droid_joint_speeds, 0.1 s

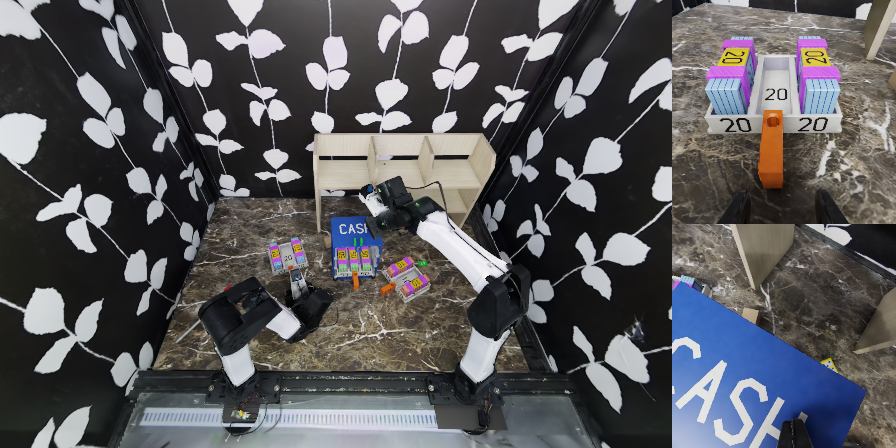R joints 31 105 102 -50 -2 -4, 414 -54 221, 50 34 -80, 57 -82 1, 2. L joints -48 100 23 32 -58 -39, 304 183 32, 87 29 -39, 32 -95 0, 40. Camera -134 55 883, 64 0 -77, 1 -100 1

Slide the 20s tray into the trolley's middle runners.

[0.00, 0.00, 0.01, -0.01, 0.00, 0.00, 0.97, -0.01, 0.00, 0.02, -0.03, -0.01, -0.03, 0.56]
